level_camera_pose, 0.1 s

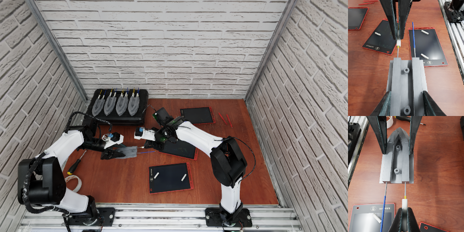R -127 747 415, -69 72 -6, -7 2 100, 5. L -241 756 392, 81 58 5, 7 -1 -100, 42. Camera 910, 1 78 63, 100 -1 0
R468687354431572494493502600005 L440689348581558505507499400042

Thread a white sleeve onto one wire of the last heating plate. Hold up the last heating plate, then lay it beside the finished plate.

R465687354431572494493501600000 L440689348581558505507499400000
